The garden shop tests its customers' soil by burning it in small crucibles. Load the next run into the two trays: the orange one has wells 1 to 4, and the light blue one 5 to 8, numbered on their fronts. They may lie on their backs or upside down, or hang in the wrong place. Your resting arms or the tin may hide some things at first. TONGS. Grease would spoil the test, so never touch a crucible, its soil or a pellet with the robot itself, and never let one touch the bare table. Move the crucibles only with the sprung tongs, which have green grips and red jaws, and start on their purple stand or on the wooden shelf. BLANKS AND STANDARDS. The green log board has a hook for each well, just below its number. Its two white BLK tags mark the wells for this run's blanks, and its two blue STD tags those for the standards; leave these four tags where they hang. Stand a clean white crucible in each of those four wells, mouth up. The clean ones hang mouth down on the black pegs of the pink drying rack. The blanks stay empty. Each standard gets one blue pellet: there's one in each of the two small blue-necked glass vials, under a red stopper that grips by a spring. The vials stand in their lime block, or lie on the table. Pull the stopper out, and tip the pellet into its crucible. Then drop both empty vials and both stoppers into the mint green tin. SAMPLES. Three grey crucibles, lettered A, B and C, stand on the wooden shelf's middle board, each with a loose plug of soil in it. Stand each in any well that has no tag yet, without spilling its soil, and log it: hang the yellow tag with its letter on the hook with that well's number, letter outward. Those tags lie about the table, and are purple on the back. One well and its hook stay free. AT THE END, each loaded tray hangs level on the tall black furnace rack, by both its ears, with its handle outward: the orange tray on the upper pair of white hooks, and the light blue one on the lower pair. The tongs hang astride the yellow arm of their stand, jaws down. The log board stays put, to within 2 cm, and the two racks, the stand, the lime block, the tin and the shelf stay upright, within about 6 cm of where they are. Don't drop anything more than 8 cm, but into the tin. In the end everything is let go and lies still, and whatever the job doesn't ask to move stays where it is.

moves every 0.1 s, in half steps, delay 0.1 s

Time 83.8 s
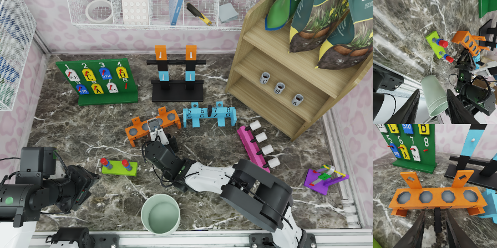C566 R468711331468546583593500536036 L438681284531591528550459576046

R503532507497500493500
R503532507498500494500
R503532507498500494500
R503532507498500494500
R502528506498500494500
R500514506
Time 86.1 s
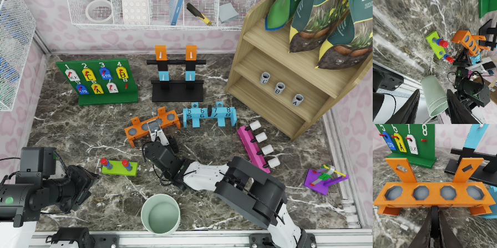C566 R468716332470548582593497536013 L438681284531591528550459576046

R504454500494500490490
R497444503494500492490
R489426505498496494490
R486412503499492498490
R490394491499482498490
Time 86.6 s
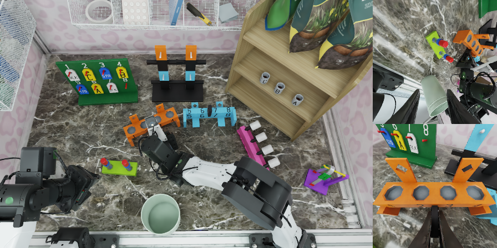C566 R468712333471554579592494538013 L438681284531591528550459576046

R491380482499474498490
R497380467500462500490
R501388454499454503490
R502398443505446507490
R505412433508438510490
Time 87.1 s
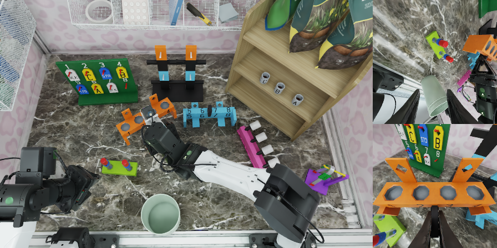C566 R468691328457555571585498553013 L438681284531591528550459576046

R511420417514432512490
R515416410519426516490
R518416413522434517490
R517418421523442519490
R513448436518460512490
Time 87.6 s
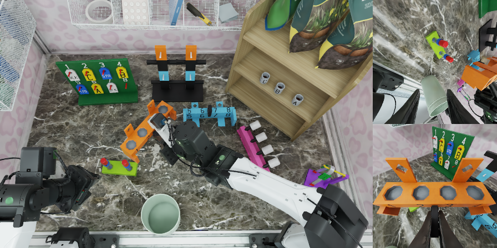C566 R474681315433551554563500578013 L438681284531591528550459576046

R513482447511474506490
R509534459502492495490
R509572468497504486490
R492572475501496493490
R474564478507482501490
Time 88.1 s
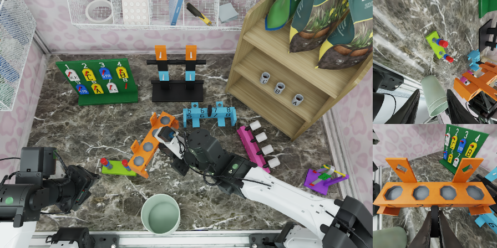C566 R479682305426551544552500586013 L438681284531591528550459576046

R471570488513470510490
R472572490517462515490
R485568489517464515490
R492558490517468515490
R491542493514476514490
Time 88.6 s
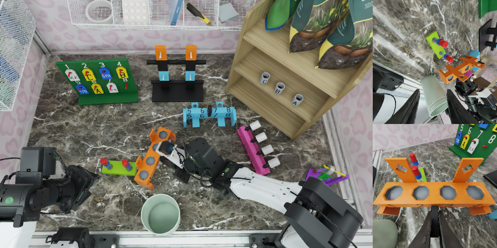C566 R480704301423554533540500592013 L438681284531591528550459576046

R487536501514484512490
R486516502511488511490
R487500501510492509490
R488488498510492509490
R490488498509494507490
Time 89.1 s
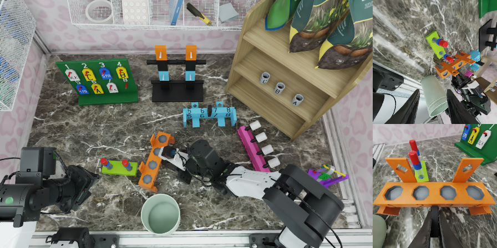C566 R480711301419552529534500594013 L438681284531591528550459576046

R492492497509494505490
R494496496506496504490
R496498495505496502490
R498502494
R498504496
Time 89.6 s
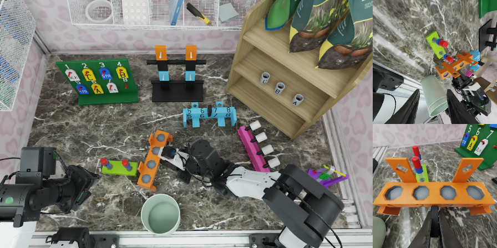C566 R479710302418548529532497595013 L438681284531591528550459576046

R498504496
hold
hold
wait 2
R498502501502500504490
R494502502505500507490
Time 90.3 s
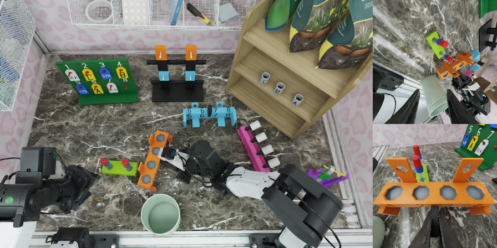C566 R479710302417548529532497595013 L438681284531591528550459576046

R496516502504500505490
R496524502
R498526501501500502490
R499524498500500500490
R499510498
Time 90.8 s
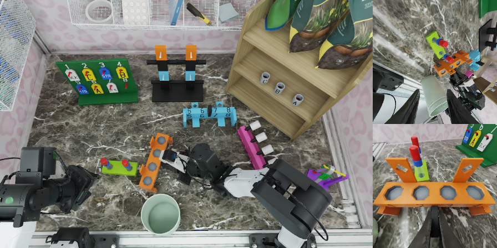C566 R479715301417548529532496595013 L438681284531591528550459576046

hold
R502504499499500498522
R500504500499500498522
R500504500499500498518
hold
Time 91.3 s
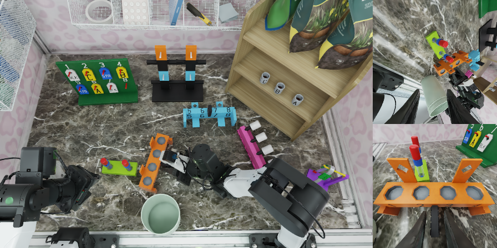C566 R479716301417547530531496595033 L438681284531591528550459576046

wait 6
R512498493497498497500
R523496486494496496500
R547484478493496494500
R566470471494496496500
R573458477495500498500
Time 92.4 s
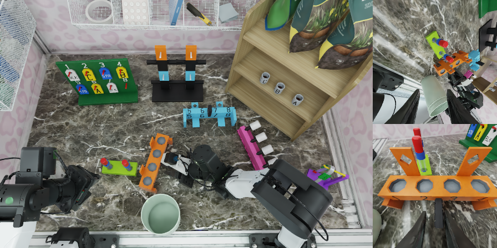C566 R483717299418551527530498595033 L438681284531591528550459576046

R568460481
R552472505491512495500
R540482524488522492500
R537492547479538485500
R539492568472550479500
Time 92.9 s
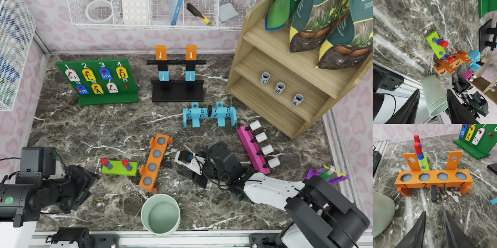C566 R492711299421554529535500594033 L438681284531591528550459576046

R549476586468564474500
R562468591464574471500
R576458583464578471500
R585454575465580473500
R591458562470576474500
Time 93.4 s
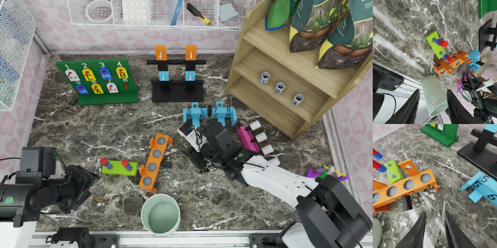C566 R497705316443569544566507575033 L438681284531591528550459576046

R589460554472572475500
R587470553477570477500
R584480556480570478500
R578502563482570477500
R574516569484570476500
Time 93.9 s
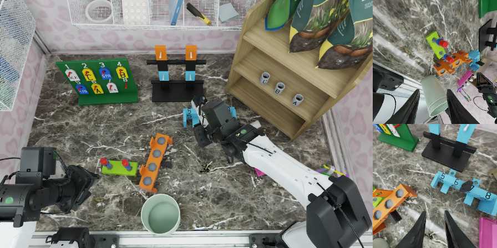C566 R507696331470580552590506543033 L438681284531591528550459576046

R565522568488564477500
R560520566492558480500
R553516556495550483500
R548510547498542486500
R532508535501528491500
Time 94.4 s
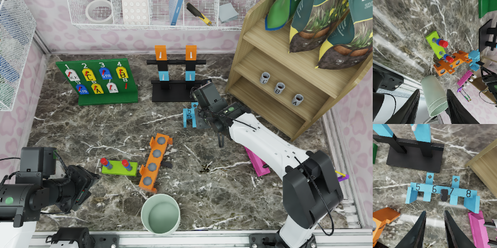C566 R513701344495586551599497515033 L438681284531591528550459576046

R518508527501518497500
R514504518502512499500
R514498514502510499500
R514492514504508500500
R514490514504508500500
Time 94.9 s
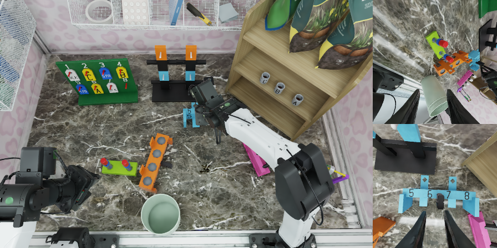C566 R514704348501587550600495507033 L438681284531591528550459576046

R514490514504508500500
R514490512504508500500
R511490511504508500500
R506492508504506498500
R503492507
R502494504
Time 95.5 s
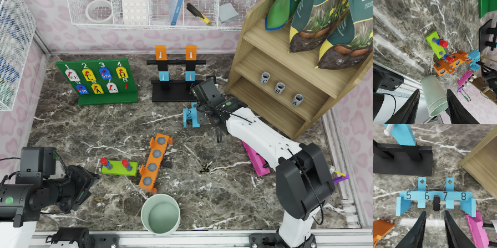C566 R516703350503586551600495503033 L438681284531591528550459576046

hold
R501504497
R501504497
R501504497
R500504496
R501504497
R501504497
R501504497
R501504497
R501504497
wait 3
R495508515503500503500
R491514532507502506500
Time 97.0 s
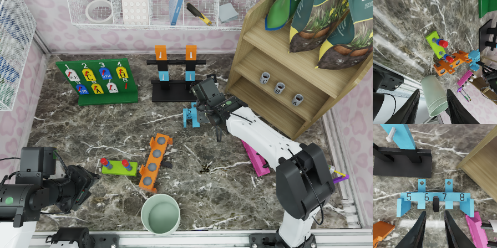C566 R516703350503585552600494503033 L438681284531591528550459576046

R494530537507502506500
R496536536504500505500
R498530527503500503500
R500526515500500500500
R496512510
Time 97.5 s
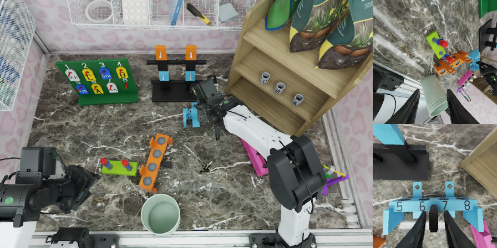C566 R517710354505586551600494500033 L438681284531591528550459576046

R494504507
R495496509
R495492509
R495492509
R495492509
R495492509
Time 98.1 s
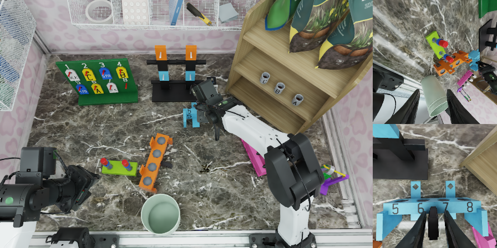C566 R517712354506586550600493500033 L438681284531591528550459576046

R496494506
R495494504
R497496503
R498496501
R498496501
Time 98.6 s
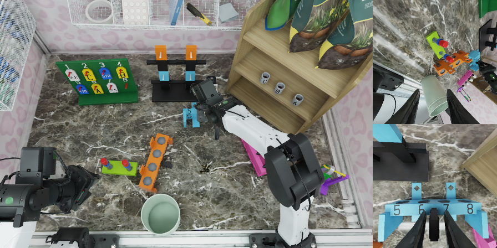C566 R517712355505586551600494501033 L438681284531591528550459576046

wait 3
R499500498499500503467
R500498500501500502467
R500498500500500500486
R500500500500500500489
R500498500500500500489
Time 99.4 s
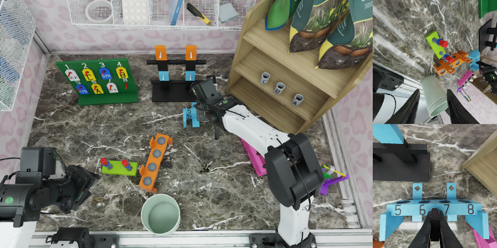C566 R517711355504586551600494501013 L438681284531591528550459576046

R500500500500500500489
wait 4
R497484488497500499490 L511488506503512497500
R495466476495502498490 L522478512505524491500
R488452466494502496490 L538464519508546488500
R483438459 L550458522509562485500
R472422464506496498490 L561452531512578482500
R466410475515492500490 L567448537518588480500
R472408501537482500490 L569446547522590476500
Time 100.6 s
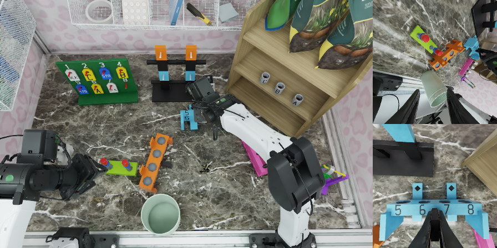C566 R513705351504587549600493503013 L444675289543588521567454558046

R478410520556474500490 L571450551528590473500
R490412517569470495490 L572452553533588469506
R491410515579468491490 L572456555534586467506
R470396506582470490490 L572462559537582463505
R452382498586474493490 L573464561540578460500
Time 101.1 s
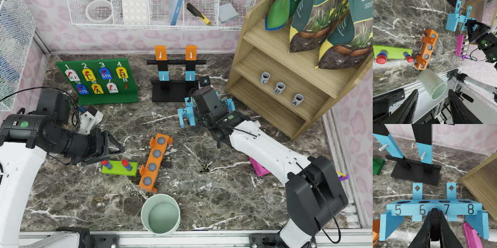C566 R512695349496570571598488518013 L456668303561579506578439512052

R434364477589478496490 L570470560541574457500
R431356459592482499490 L571472562544572454500
R443360441586488503490 L571480562546568453505
R457366433577494509490 L573484561547566450505
R478384437564498513490 L572490559548560448505
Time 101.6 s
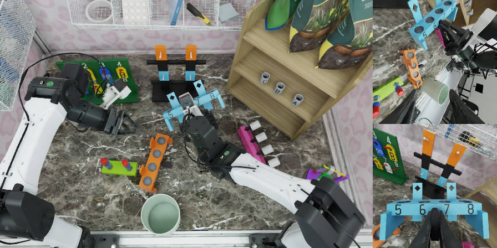C566 R499680340482533592591471529013 L468666318576565493559427466057

R492402443551502514490 L570494560549556445500
R499442461533502512490 L566502555545548447500
R499476477522502511490 L563506552544542449500
R502488488514502507490 L554506541536534455500
R502490490509502507490 L546506533529526460500
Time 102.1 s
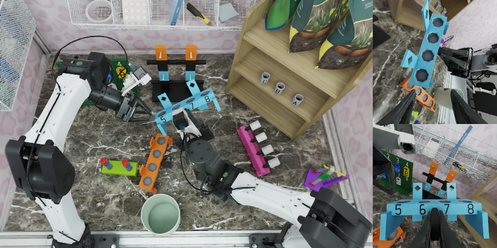C566 R495671333477512597591468525013 L479669330586548483525431432060

R499492492507502506490 L527508523521518472500
R499498492504502505490 L514512518517510482500
R499500492 L508504510510506487500
R499502492 L509496505506504489500
R500502494 L508496503502502490500
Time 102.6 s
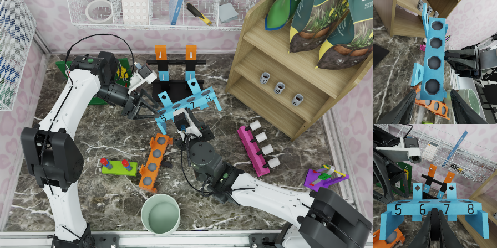C566 R495669333478509597592469524013 L482673334588543481513438423060

R500504496 L508496503501502491500
L508496503501500491500
L508496503498500490500
L507496501499500492500
L504498500497500493500
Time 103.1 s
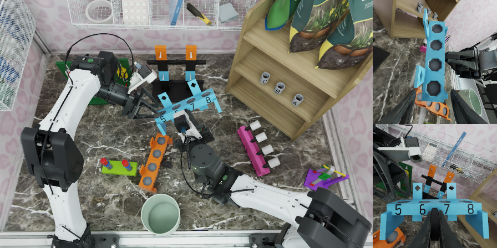C566 R495669332478507597592469523013 L482672335589541481511439421060

hold
hold
hold
hold
hold
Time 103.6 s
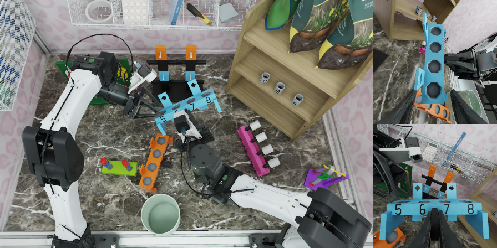C566 R495669332478507597592469523013 L483672335590538481509439422060

hold
L514508503501498502500
L527514508503498503500
L545520503505498502500
L556516499508498503500
L546506492505500502500
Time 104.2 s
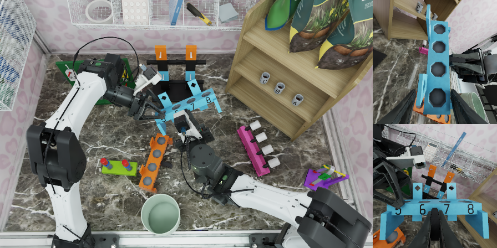C566 R495669332479508597592469523013 L487676335590538480510437423060

L533488491505500502500
R498496501 L514476497507498501500
R498496501 L503476497507498501500
R498496501 L499476498507498501500
R498496501 L499474498509498501500
